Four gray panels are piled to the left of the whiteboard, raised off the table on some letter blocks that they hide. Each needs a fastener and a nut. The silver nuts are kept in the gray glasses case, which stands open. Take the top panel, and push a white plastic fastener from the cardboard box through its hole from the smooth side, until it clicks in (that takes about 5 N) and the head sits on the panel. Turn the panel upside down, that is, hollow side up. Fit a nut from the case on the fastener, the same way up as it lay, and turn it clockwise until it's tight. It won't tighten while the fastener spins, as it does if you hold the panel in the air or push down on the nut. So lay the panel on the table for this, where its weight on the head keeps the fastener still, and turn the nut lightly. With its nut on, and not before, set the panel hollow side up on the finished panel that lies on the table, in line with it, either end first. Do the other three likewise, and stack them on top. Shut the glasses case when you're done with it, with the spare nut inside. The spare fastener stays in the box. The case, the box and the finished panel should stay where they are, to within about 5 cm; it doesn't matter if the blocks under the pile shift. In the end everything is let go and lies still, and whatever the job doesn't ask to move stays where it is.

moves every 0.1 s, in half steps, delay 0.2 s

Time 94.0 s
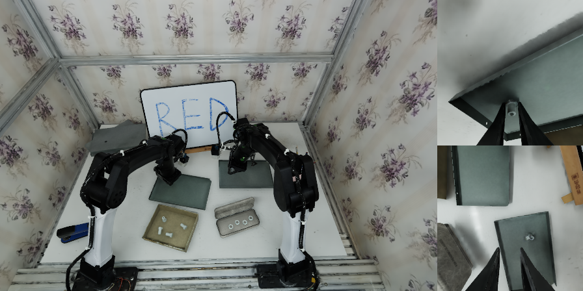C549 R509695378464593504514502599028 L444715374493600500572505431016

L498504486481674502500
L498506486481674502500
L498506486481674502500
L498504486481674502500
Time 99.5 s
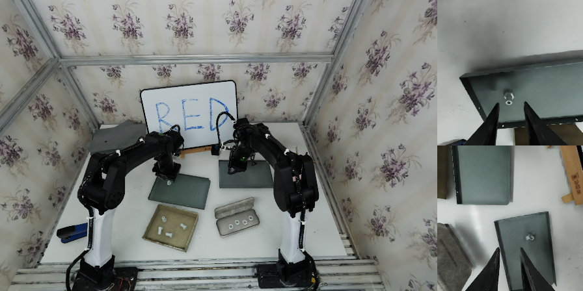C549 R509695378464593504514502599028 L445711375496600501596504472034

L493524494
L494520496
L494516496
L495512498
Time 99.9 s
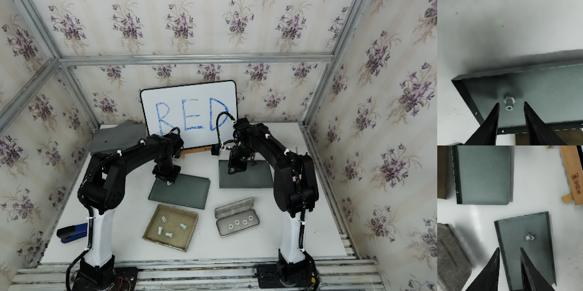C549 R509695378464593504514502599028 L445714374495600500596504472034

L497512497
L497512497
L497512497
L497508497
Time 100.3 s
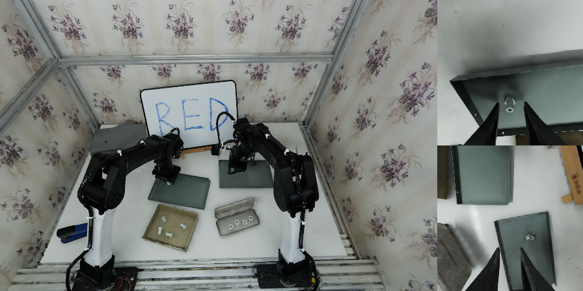C549 R509695378464593504514502599028 L445714374496600500596504472034

L497506499
L497504499
hold
hold
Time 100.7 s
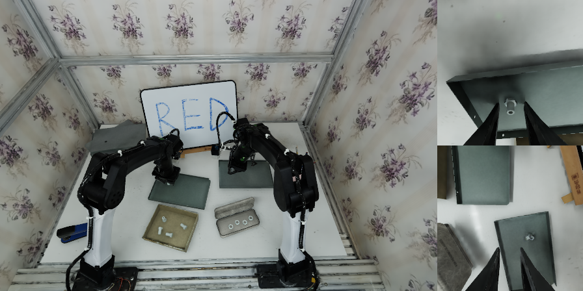C549 R509695378464593504514502599028 L444715373495600500596504472034

L500500500498500501477
L500500500498500501477
L502500499498500501488
hold
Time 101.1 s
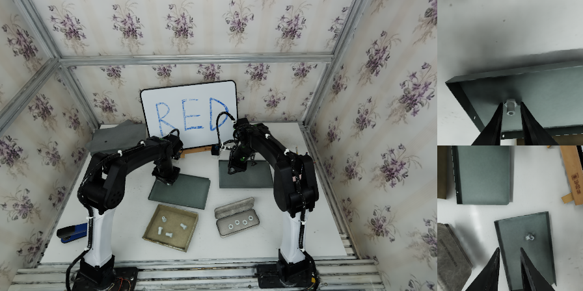C549 R509695378464593504514502599028 L444716373495600500596504472023

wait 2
L502500499498500501506
L502502499
L503504501497548499500
L503506501496596500500
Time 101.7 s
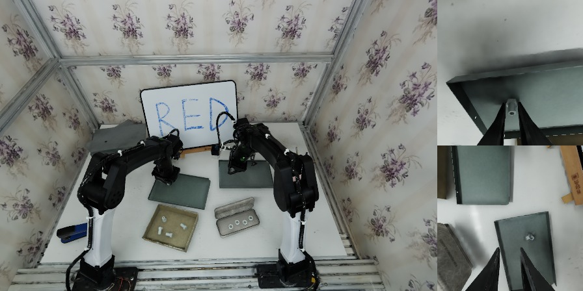C549 R509695378464593504514502599028 L444715373495600500596505472016

L503506501494634501500
L503506501492654501500
L503506501492662501500
L503506501492668501500
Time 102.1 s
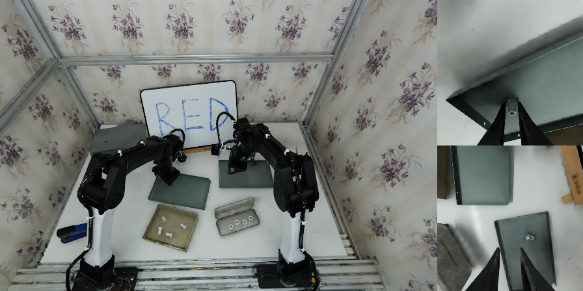C549 R509695378464593504514502599028 L444715373495600500576504435016

L503506501492652501500
L503506501494634501500
L503506501494604501500
L502506499496584500500
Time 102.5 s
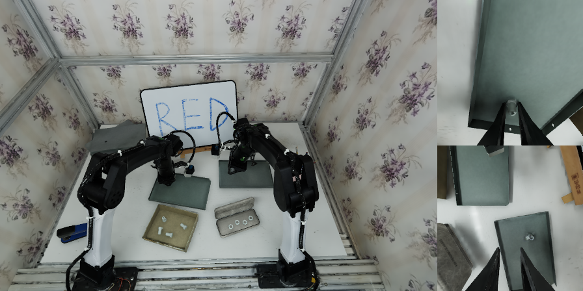C549 R509695378464593504514502599028 L444715373495600500512500401016

L502506499497554499500
L502506499497532499500
L502508499497516499500
L502506499497510499500
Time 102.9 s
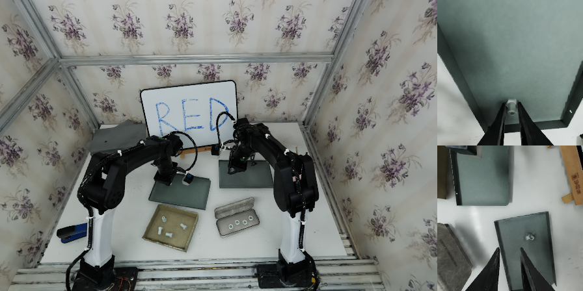C549 R509695378464593504514502599028 L443715373495600500474498404016

L502506499
L502506499
L502506499
L502506499
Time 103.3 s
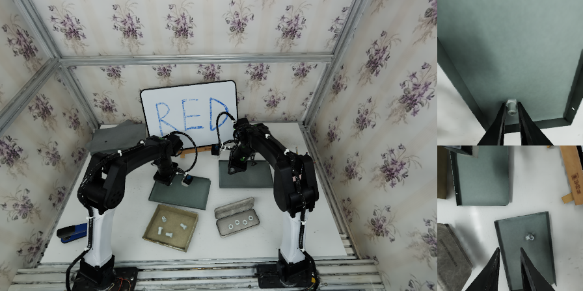C549 R509695378464593504514502599028 L443715373495600500468498405016

L502506499
L502504499
hold
hold
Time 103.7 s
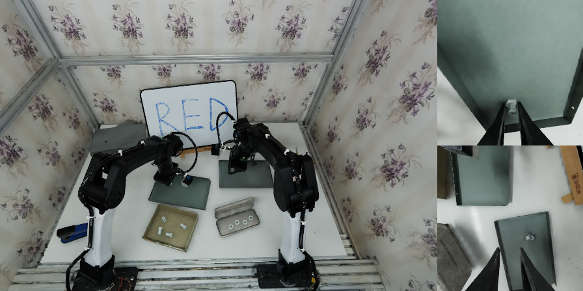C549 R509695378464593504514502599028 L443715373495600499468497405016

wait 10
L502496499500500500519
L499492498500500500519
L500462500501500502511
L496430502
L496426500
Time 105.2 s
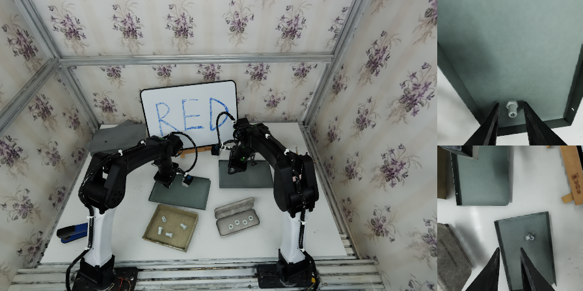C549 R509695378464593504514502599028 L444716373496600498468497405034

L490446491
L485470480498500505500
L486478482500458504500
L488478488504418505500
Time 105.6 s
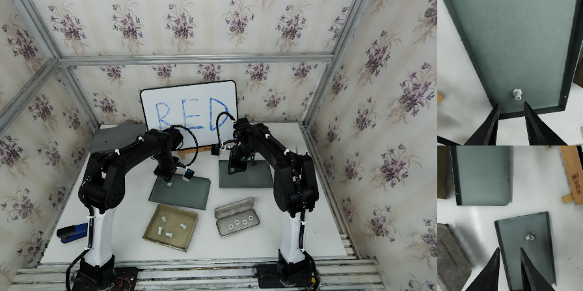C549 R509695378464593504514502599028 L445709375497600499468498405034

L489478489506386504500
L489478489506368504500
L488478492509360505500
L488478492509356505500
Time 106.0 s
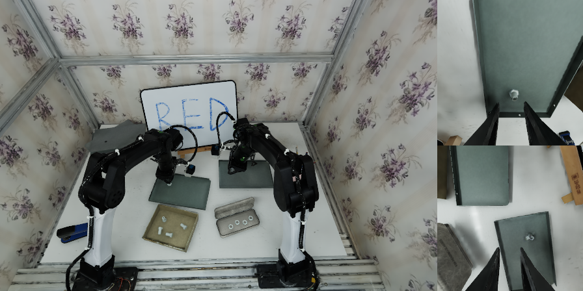C549 R509695378464593504514502599028 L445709374497600498502498400034

L489478494509354505500
L489478494509352505500
L489478494509352505500
L487478495509352507500
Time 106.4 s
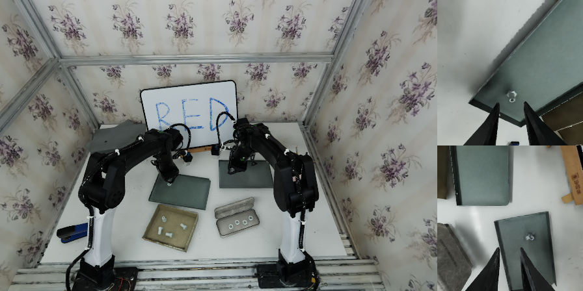C549 R509695378464593504514502599028 L446709374498600497565500424034

L487478495509352507500
L487478495509350507500
L485476515520384496517
L484472533530418489517
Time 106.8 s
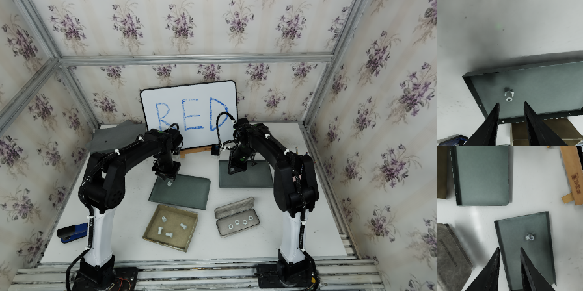C549 R509695378464593504514502599028 L446709374498600497599502484034

L476466545541442485509
L472454558550454481500
L468448557554458479500
L466448558554462479500
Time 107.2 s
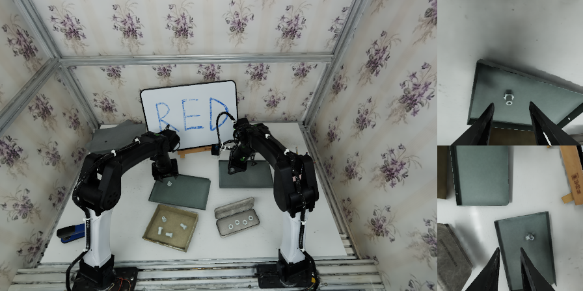C549 R509695378464593504514502599028 L445710375502600502597498522050

L464450559554462479500
L464452559555462481500
R471500504497500499500 L466454554551466482500
R440502508497500497500 L468452553548468484500
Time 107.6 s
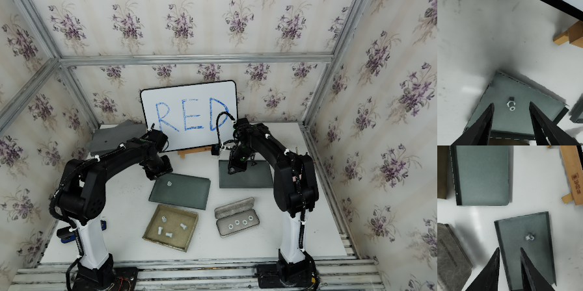C549 R509695378464593504514502599028 L440707380511597521591482538050

R416502512494500496500 L470450552546470485500
R408506509493502494500 L468450548546472485500
R414508508493506494500 L466450543545472487500
R421508510492508492500 L465448541545472487500
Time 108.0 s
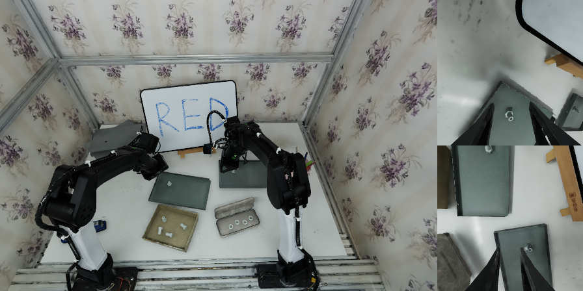C549 R499695380463593503512502599028 L436706384515591539581466548050

R421508510495508493500 L465446541545472487500
R421510508495508493500 L463446542546472487500
R423512503495508493500 L461444541546470487500
R422514505498508496500 L461442541546470487500
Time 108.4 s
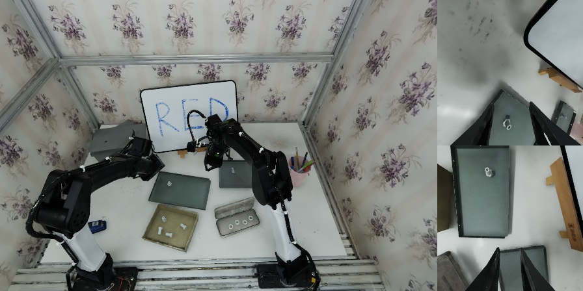C549 R484695383464593502512503599028 L432705387517584552572454551050

R421516508501508497500 L461438541546470487500
R421518510504508498500 L460436539546470487500
R431538506502508499500 L452434540549466483500
R442560497499508498500 L446432541553464482500
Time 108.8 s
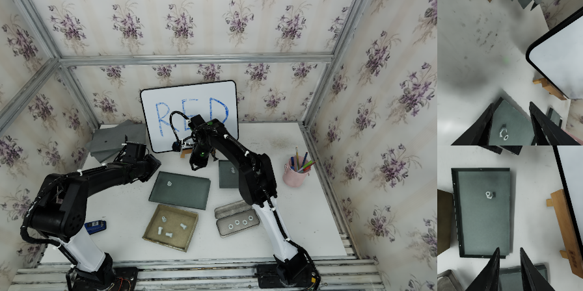C549 R469696384463593503512502599028 L429704389517575563562442552050

R466556497498508496500 L452434536546468487500
R481540506501508497500 L452430536551466487500
R493524509501506497500 L448424535555464485500
R498514510 L437426531558460482500
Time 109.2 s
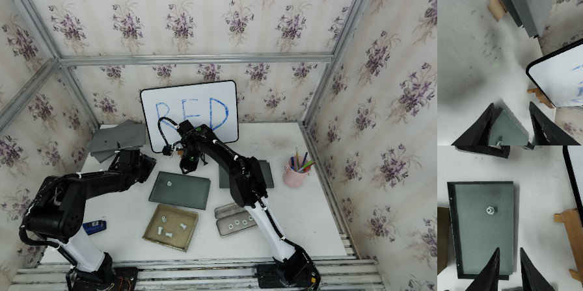C549 R461702383463593503514503599028 L424703392516565574551430550050

R499514509 L431426532559456479500
R499514509 L433424531560456477500
R499512509 L432432529560456477500
R499510507 L431438521557456476500
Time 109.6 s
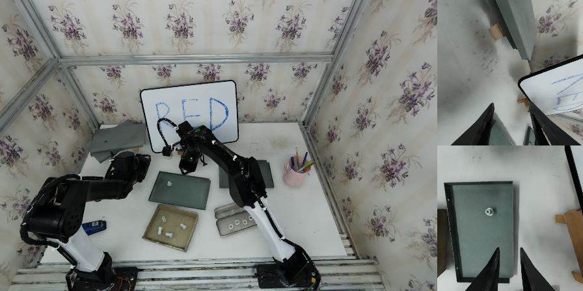C549 R460703383463593503515503599028 L419700394511552585539419544050

R499504507 L426436516559456475500
R498498505 L427430512561456474500
R497496503 L426428510561456474500
R496496502 L441430504550464481500
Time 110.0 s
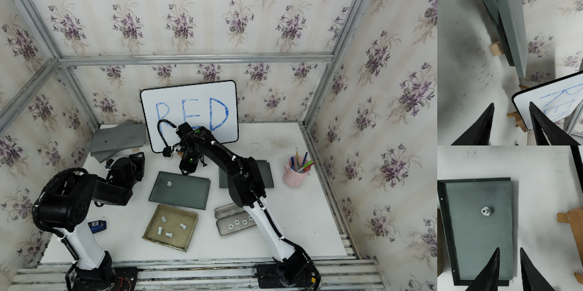C549 R460705383465593503516502599028 L411698398500532595520407531050

R498496501 L450442504540470483500
L455454502531474487500
L457470501526476489500
L460476502522476491500
